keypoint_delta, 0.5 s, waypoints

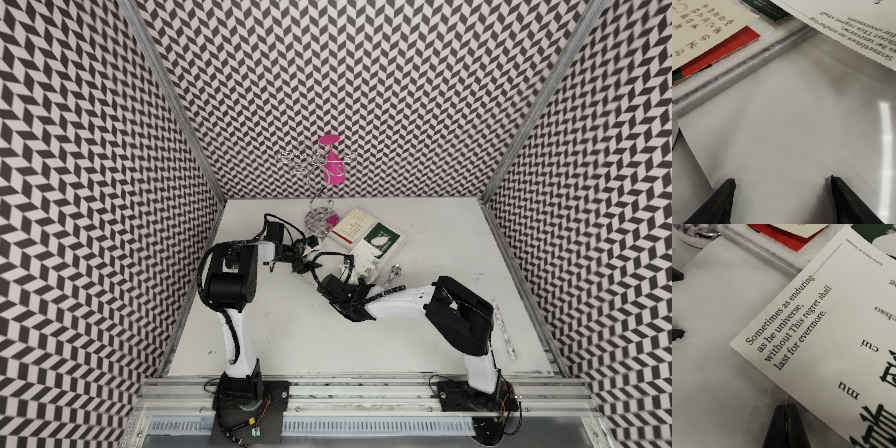R 30 834 430, 1 64 77, 100 -2 0, 0. L -82 854 532, 80 55 22, 21 9 -97, 63. Camera 881, -1 78 63, 100 1 0

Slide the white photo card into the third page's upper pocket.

R514502515498499501498499502 L501508497495509495491513504
